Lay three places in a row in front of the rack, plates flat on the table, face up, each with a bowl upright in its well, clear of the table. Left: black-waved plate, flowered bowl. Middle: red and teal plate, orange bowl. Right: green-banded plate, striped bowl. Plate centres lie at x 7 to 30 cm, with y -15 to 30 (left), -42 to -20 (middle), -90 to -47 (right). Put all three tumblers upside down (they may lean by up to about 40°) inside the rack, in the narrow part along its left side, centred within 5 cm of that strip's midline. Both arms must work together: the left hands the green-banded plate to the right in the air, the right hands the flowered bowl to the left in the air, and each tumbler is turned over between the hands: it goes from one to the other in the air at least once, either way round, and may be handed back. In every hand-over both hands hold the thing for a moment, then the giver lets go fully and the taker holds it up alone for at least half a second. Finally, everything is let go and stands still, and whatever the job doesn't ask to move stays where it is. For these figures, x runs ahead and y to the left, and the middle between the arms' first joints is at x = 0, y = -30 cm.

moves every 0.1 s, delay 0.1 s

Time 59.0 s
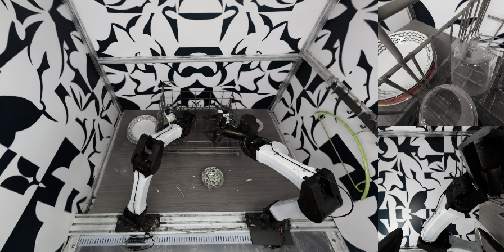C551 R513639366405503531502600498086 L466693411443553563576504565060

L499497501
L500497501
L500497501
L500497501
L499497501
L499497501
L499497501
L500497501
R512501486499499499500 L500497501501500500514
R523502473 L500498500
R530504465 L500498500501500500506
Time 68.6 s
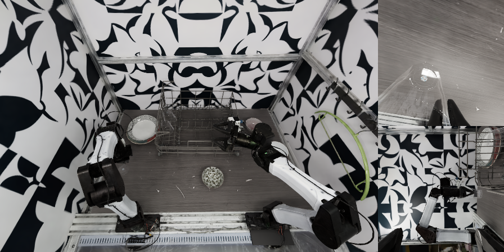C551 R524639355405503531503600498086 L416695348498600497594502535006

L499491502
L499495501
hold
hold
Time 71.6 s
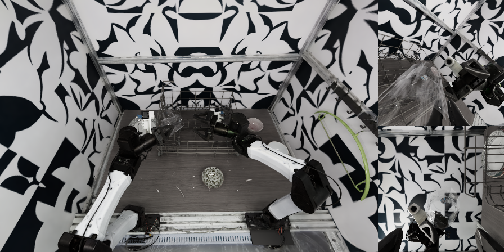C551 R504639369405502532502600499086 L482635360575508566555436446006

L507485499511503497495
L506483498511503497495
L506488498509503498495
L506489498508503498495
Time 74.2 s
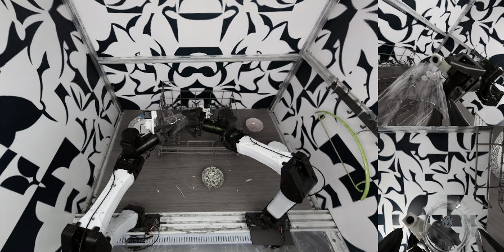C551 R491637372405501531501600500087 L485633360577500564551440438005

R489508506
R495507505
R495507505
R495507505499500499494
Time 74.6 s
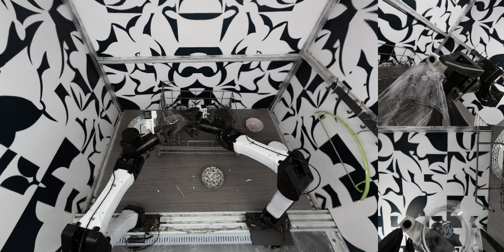C551 R488637372405501531501600500087 L485633360577500564551440438005

R495507505499500499494
R496506504499500499486
R497503502500500499489
R498501501500500500474
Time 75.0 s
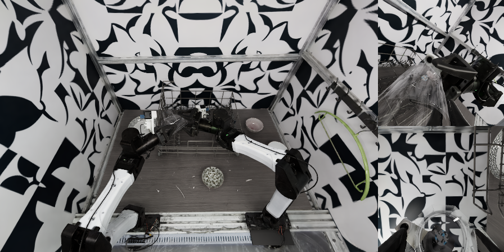C551 R487639373405503531502600499074 L485633360577500564551440438005

R498498500501500500479
R499497500501500501460
R499497500501500501460
R499497499501500501460
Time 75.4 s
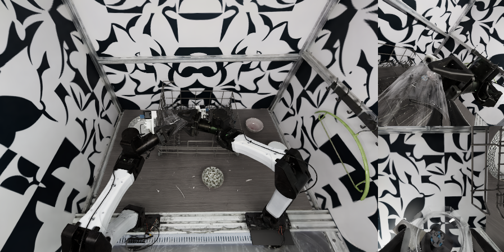C551 R487639374405503531503600498068 L485633360577500564551440438005

R499497499
R499497500
R499497500
R499497499
R499497499
R499497500
R499497499
R499497499
R499497499
R500497499
R500497499
R500498499
R500498499
R500498499
R500498500
R500498499
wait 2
L500500500500500500517
L498499500501500500517
L497497501502499500513
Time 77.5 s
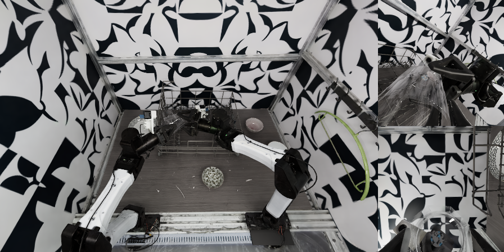C551 R486638373405502531501600500068 L485633360577500564551441438014

R503504503 L494496502503497501500
R504507505498501498490 L497499499501500501500
R504507504498501498490 L501502494499503501500
R503506503498500498490 L489508484496503502500
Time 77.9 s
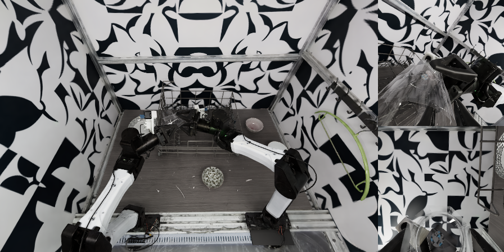C551 R485637372405500530500600501068 L485633359578500562550440437021

R503507503498500498490 L474513476493502502500
R502511502501500495490 L458516471489495501500
R501515499504499492490 L452517469485490500500
R498510503514497488490 L461514470480488500500
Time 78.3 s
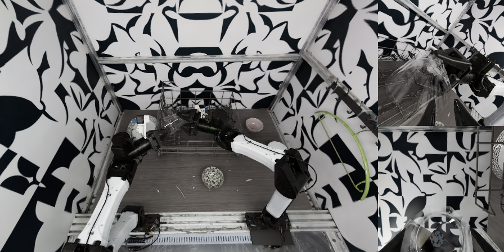C551 R486638373405502531502600500068 L476634353577503564551437441021

R496503509523496485490 L470512471475488499500
R495492516533494483490 L480506472473489499500
R495488520538493482490 L483498472474489500500
R496492522540491482490 L475499483477485500500
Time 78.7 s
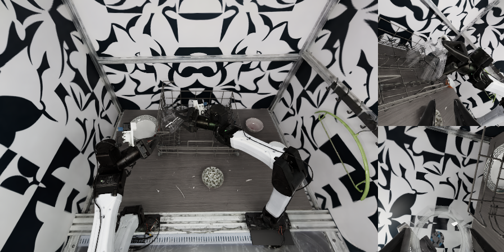C551 R485637377405507530514597522068 L467634344569514571556427460021

R497499522541490481490 L465502495479481500500
R500509525540489480490 L452521516480478499500
R502515526540488479490 L443537533480477497500
R504524526539487479490 L441554543480478496500
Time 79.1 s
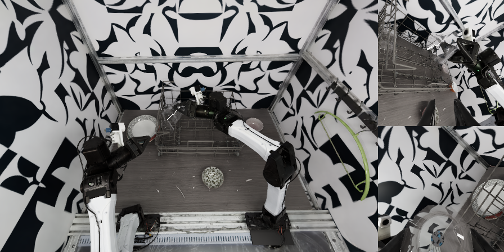C551 R485632387404510527525577559068 L456633344556526579559421485021

R504530524538486478490 L443560546481479495500
R497541515536485476490 L446562546483479496500
R491547507534483475490 L446557547485478497500
R480551494530481475490 L446557546485476497500
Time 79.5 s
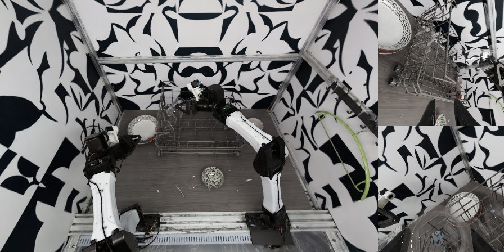C551 R486638397405520525531543585068 L440655358543543579551416518021

R473552486527481476490 L447556545485475498500
R468546478520482480490 L448559543483474498500
R466539475515484484490 L450562542481473497500
R477526481509489490490 L457562539480475497500
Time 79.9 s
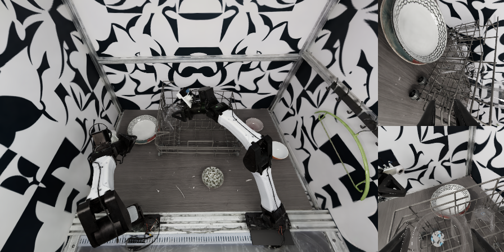C551 R478650396407534517523513597068 L427676371531558575539420546021

R490516490505494494490 L462558539481477497500
R498510494502497496490 L472541536486483498500
R499507496 L479530532490487499500
R499506496 L484513520495491501500
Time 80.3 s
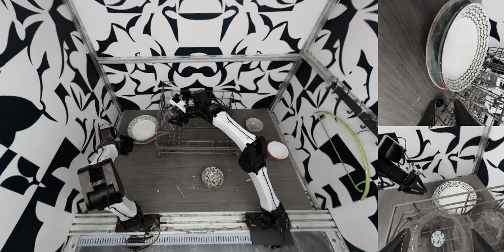C551 R474654393409538514517505598068 L418698381522573565522432569021

R499505496 L488503512498494502500
R499504497 L491497506500496503500
R499503498 L492496505500497503500
R499502499 L492496505500498503500
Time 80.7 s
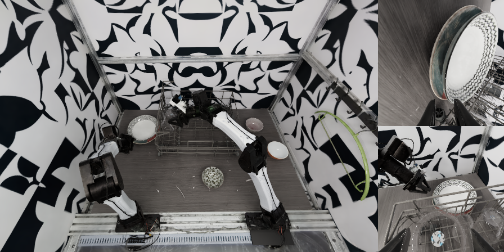C551 R474655393409539513516505599068 L417701384520575563518434573021

L493496505500498503500
L494498503
L497502500
L499504498
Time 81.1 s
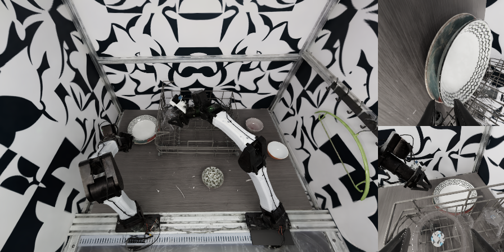C551 R474655393409540513516505599068 L415699385517574565519433572021

L500503499
L500502499
hold
hold
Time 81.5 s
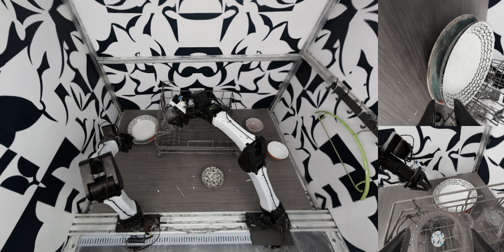C551 R474655393409540513516505599068 L415700385517575564519434573021

hold
hold
R496510502501500501490 L503505508501500499500
R492520505503501501490 L506510516502500498500
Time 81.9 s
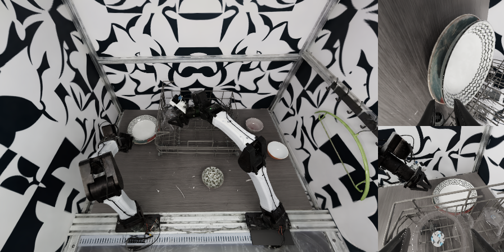C551 R474655393409540513516505599068 L415700385517575564518434573021

R490535505501501499490 L507514520502500498500
R489545503500501497490 L506512520503499499500
R486544501500502496490 L504510518503499500500
R484544498500502496490 L503509516503499500500
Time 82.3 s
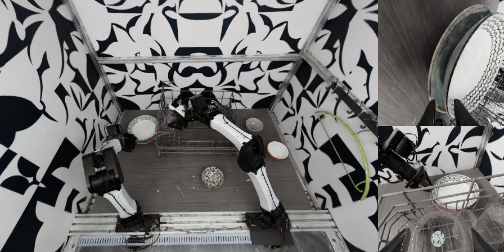C551 R472665394410541512516506598068 L418706389520576562517435574021

R480537496501501496490 L501505512503499501500
R478531495502501497490 L499501508503499501500
R482526497502501497490 L498496506503499501500
R487522499503501497490 L498496505503500501500
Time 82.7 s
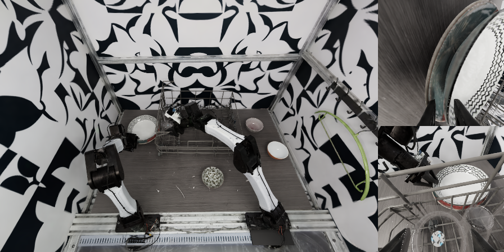C551 R467677391412546511516507599068 L419709391520576562517435574021

R494519501503502498490 L499497505
R497518503503502498490 L499497504
R499521501502502497490 L499498504502500500488
R499526499501501496490 L500499503501500500488
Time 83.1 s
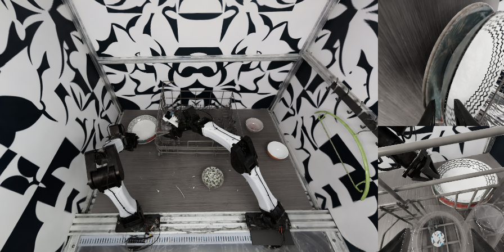C551 R465683391413548511516507598068 L418708392519575563517434573019

R499524499501501497490 L500500502501500500491
R499519498
R499513499 L500501501500500500492
R498507499 L501501501500500500495
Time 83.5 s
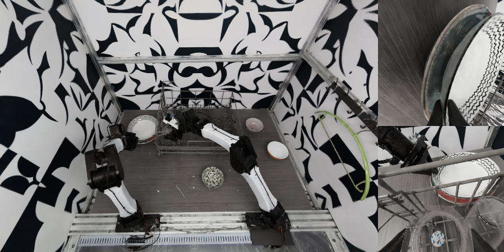C551 R465687391414550511517507598068 L418708393519575564517434573004

R498505499 L502506493496500499500
R498505499 L504512485491500499500
R498505499 L503496486490500501500
L503480486489500502496
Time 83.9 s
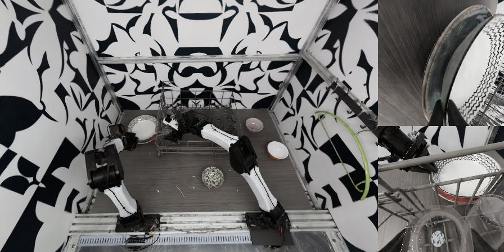C551 R465689390414550511517506598068 L418708393519575563516434573004

L503465493493501504496
L501451499499502505496
L501455501503502504496
L501459503506502503496
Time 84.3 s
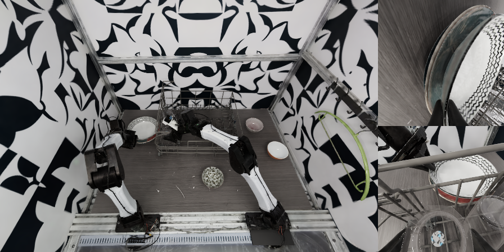C551 R464689390414550512517505598068 L418705391517582554517443581004

L500463506509502503496
L500465508510503503496
L500464510510503503496
L500464510511503503496
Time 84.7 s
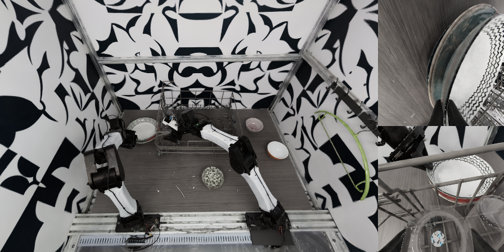C551 R464689390414550512517505598068 L418704389516584552517446582004

L500466511511502502496
L500472511510502502496
L500482510507501501496
L501493507504501500496
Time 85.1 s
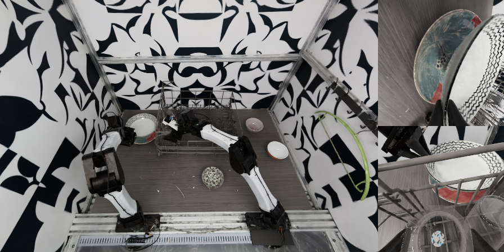C551 R464689390414550512517505598068 L418696391514581557520441578004

L501500504
L501502502
L501502501
L500503501
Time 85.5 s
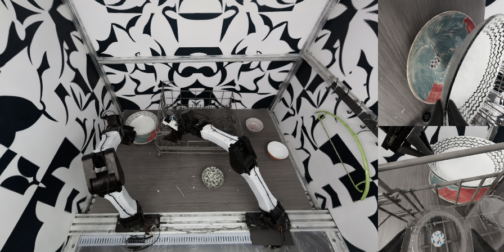C551 R464689390414550512517505598068 L418694392515579559520439577004

L500503500
L500504499
L500504499
L500504498
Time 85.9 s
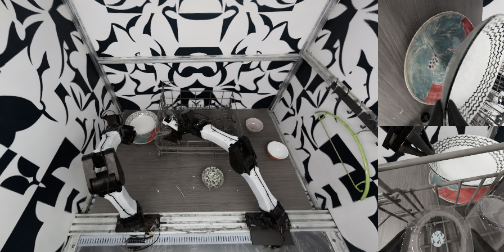C551 R464689390414550512517505598068 L418694392515579560521438576004

L500504498
L500504498
L500504498
L500504498
L500504498
L500504498
L500504498
R501500499499500500514 L499502481497499498496
R501501499 L497499464495497498496
R501502498499500499506 L494491441495496497496
R501502497499499499494 L489478428497495498496
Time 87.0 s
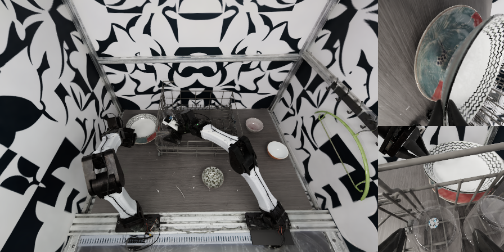C551 R464689390414550512517505598079 L419697387516581556519441579004

R501502497 L488472422501498500496
R501502496499498499500 L492476421
R510495495 L502492419501508500496
R519488494499498500500 L510505417499513499496
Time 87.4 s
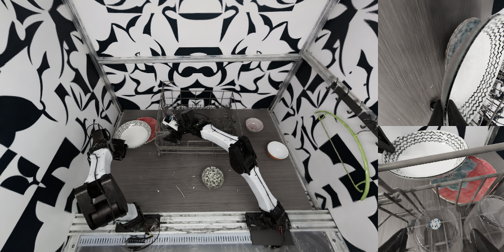C551 R464689390414550512517505598074 L413689364511579560515439578004

R524475493498499503500 L521522415498518496496
R527455495500499507500 L531531415498522494496
R526432497500499513500 L536531421499523492496
R525420496498499517500 L540527427501523490496
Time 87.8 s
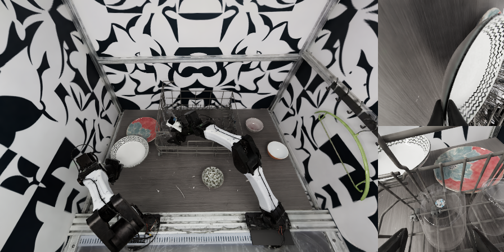C551 R471689388414551508515510598074 L413695338514580558522440577004

R529419497491500520500 L535518439503518489496
R534424499483500521500 L533512448505513487496
R546432510475502521500 L530509463506509486496
R555439518469504520500 L528509475506506484496
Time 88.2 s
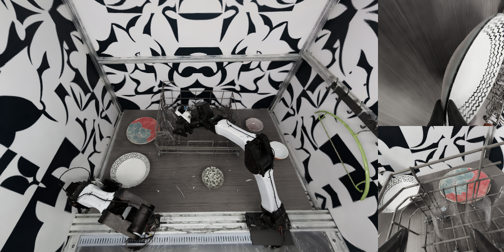C551 R480669389407536506514522597074 L413704318518582555529442576004

R563453516465509514500 L533511488506505483496
R566464509462512509500 L537512495505504482496
R560471478463513499500 L531511500505503485496
R554473452465514492500 L522509501504501489496
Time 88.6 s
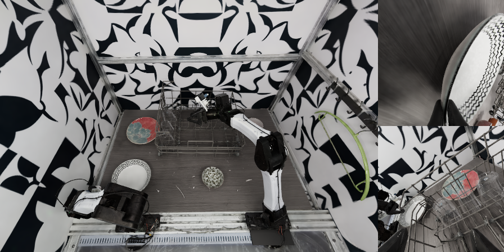C551 R501660398404526508522554581074 L414710312522581555532441574004

R544479428470513484491 L511508501503500494496
R536485416474513478491 L504511499501500499496
R529498414477513473488 L506510497499500497496
R525512413477513469492 L509509495497500495496
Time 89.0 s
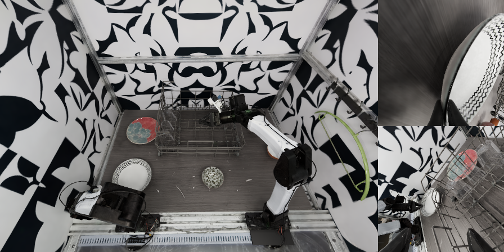C551 R515651378409540511538570561064 L413712314520578559534438571004

R522522414477514467490 L512508493496500493496
R524526416479516466493 L513508492495500493496
R526528419480518467488 L513508492495501493496
R528527422481521468491 L513508492495501493496
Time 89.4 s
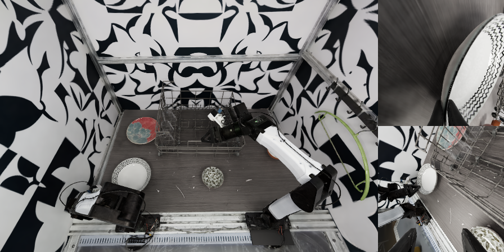C551 R518653351424565508561566544050 L412712314519578560534437570004

R530532431483524470487 L513507492495501493496
R531538438484526472491 L513507492495501494496
R534548455485530476495 L512506493495501495496
R535553469487533479500 L511505493496502496496
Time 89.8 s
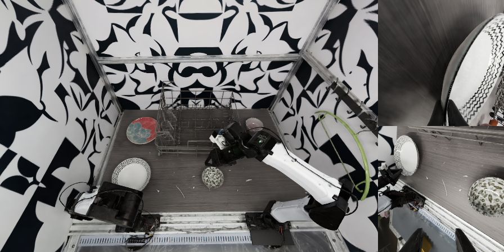C551 R522662326444583505581553524036 L412713314520577560533437570004

R537559491490536483500 L511505494496502496496
R536561505493536487500 L511505494496502496496
R538561519496536490500 L511505494496502496496
R540560527498536492500 L511505494496502496496
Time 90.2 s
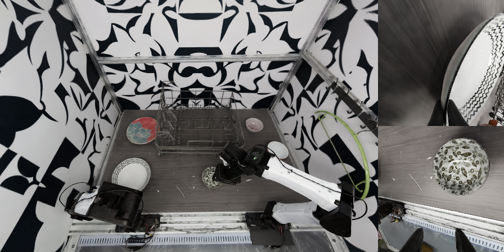C551 R534683318464593505593537491036 L413713314520577561532436570004

R536547527500530493500 L511505494496502496496
R530536522501523494500 L511505494496502496496
R517517516503514497500 L511505494496502496496
R510507511503508498500 L511505494496502496496
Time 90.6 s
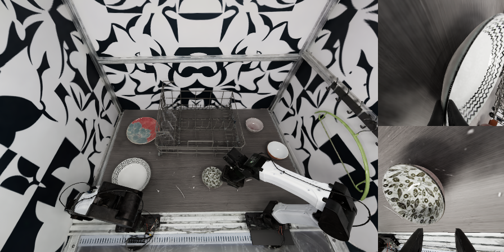C551 R544700324473596508589528463036 L413713314520577561532436570004

R506502507503504498500 L511505494496502496496
R506501505502503497500 L511505494496502496496
R507501503502503497500 L511505494496502496496
R508502502501503496500 L511505494496502496496
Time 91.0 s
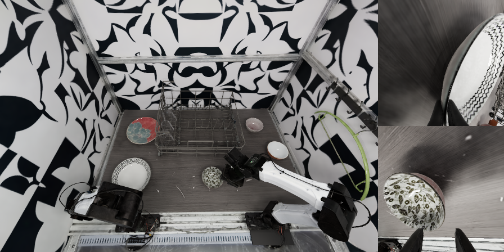C551 R544700325472595511587530461036 L413713314520577561532436570004

R507502502501502497500 L511505494496502496496
R506502500501502497500 L511505494496502496496
R505501499 L511505494496502496496
R503501498 L511505494496502496496
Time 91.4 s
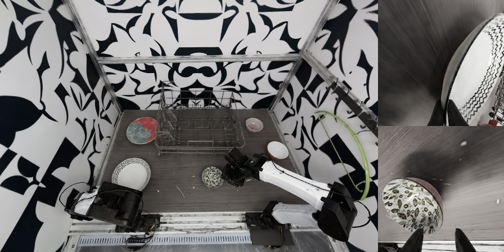C551 R546701326475596513587528459036 L413713314520577561532436570004

R501499498 L511505494496502496496
R500499498 L511505494496502496496
R500499498 L511505494496502496496
L511505494496502496496
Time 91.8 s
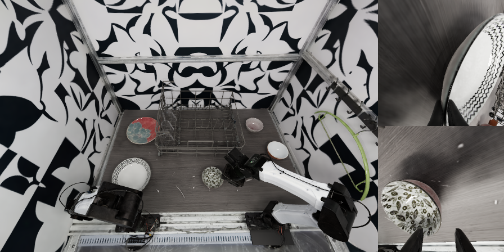C551 R546701326476596513587528459036 L413713314520577561532436570004

L511505494496502496496
L511505494496502496496
L511505494496502496496
R493508501500500502500 L511503494496501496514
R487515503501500504500 L510501495497500495506
